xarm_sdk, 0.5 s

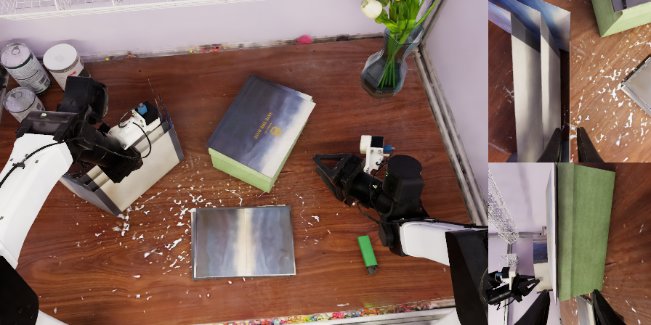R 375 -150 99, 61 73 -29, -13 -27 -95, 43. L 365 234 142, 24 -23 -94, -70 -72 0, 18. Camera 9 -6 874, 43 2 -90, 1 -100 -2
right.set_servo_cartesian([375.3, -150.2, 98.6, -106.9, -4.1, -38.6])
right.set_gripper_position(398)
left.set_servo_cartesian([364.7, 233.8, 142.1, -179.8, -19.7, -44.4])
left.set_gripper_position(164)

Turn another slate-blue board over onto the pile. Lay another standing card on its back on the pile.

right.set_servo_cartesian([412.4, -122.0, 115.0, -93.7, -0.5, -43.5])
right.set_gripper_position(407)
left.set_servo_cartesian([364.7, 233.7, 142.1, -179.9, -19.8, -44.3])
